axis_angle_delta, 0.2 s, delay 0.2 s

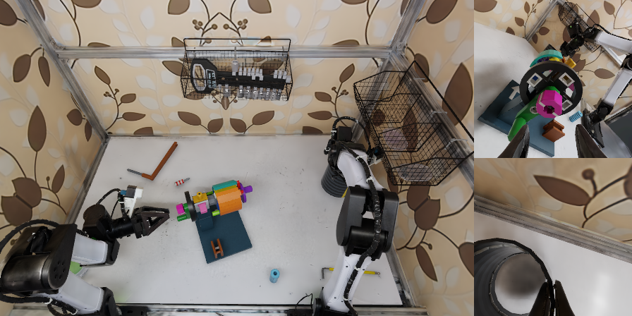R 415 -466 137, 18 -60 -78, -95 -32 3, 6. L 265 165 155, 35 -94 -3, -68 -27 68, 44. Camera -112 -78 901, 63 3 -78, 2 -100 -2

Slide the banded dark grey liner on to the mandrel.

right position: 0.1 -0.3 1.1; rotation: -0.68 -0.70 -0.23 2.3; gripper: 0.0
left position: 0.0 0.0 0.0; rotation: 0.33 0.63 0.70 0.1; gripper: 4.3
